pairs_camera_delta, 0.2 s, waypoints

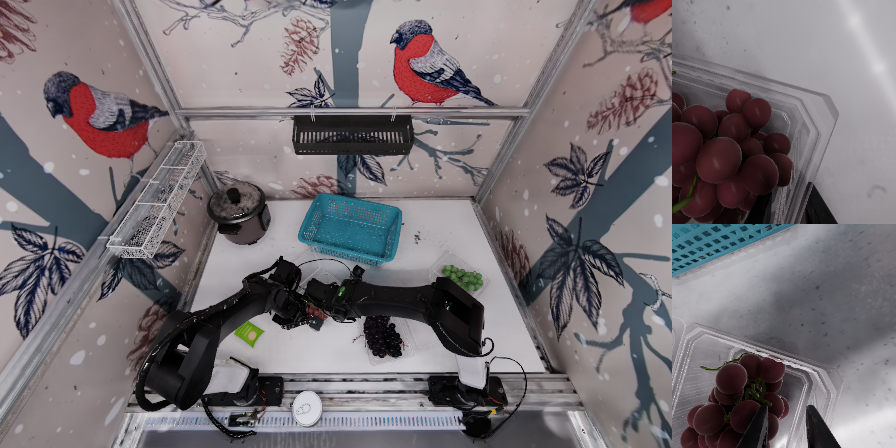R 13 233 869, 2 11 99, 85 53 -7, 23. L -107 293 852, 34 57 75, -48 79 -38, 19. Camera 880, 0 -64 -77

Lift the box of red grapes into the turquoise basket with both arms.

R: position x=-7 y=-8 z=-1 rotation rx=+0.5 ry=-1.2 rz=+1.7 grip=+1 | L: position x=-2 y=+2 z=-1 rotation rx=-0.4 ry=-0.2 rz=+0.4 grip=+1
